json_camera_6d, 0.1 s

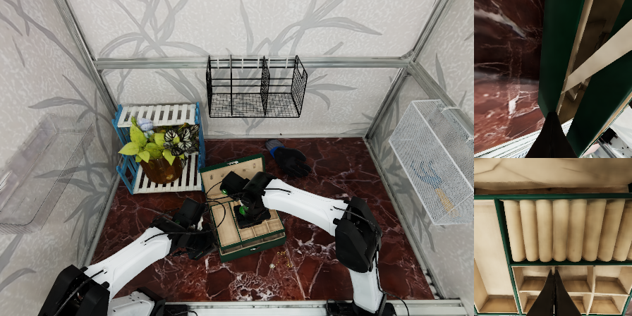R 44 209 846, -2 53 85, 96 -23 16, 2. L -69 285 827, 51 44 74, 76 -63 -14, 0. Camera 885, -1 -64 -77
{"right": {"position": [0.044, 0.209, 0.846], "rotation": [-0.282, -0.815, 0.506, 0.959, -0.229, 0.165], "gripper": 0.002}, "left": {"position": [-0.069, 0.285, 0.827], "rotation": [-0.406, -0.632, 0.660, 0.760, -0.634, -0.140], "gripper": 0.000}}

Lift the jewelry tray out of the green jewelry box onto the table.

{"right": {"position": [0.045, 0.203, 0.837], "rotation": [-0.277, -0.827, 0.488, 0.960, -0.218, 0.175], "gripper": 0.000}, "left": {"position": [-0.068, 0.286, 0.830], "rotation": [-0.407, -0.636, 0.656, 0.760, -0.634, -0.142], "gripper": 0.000}}
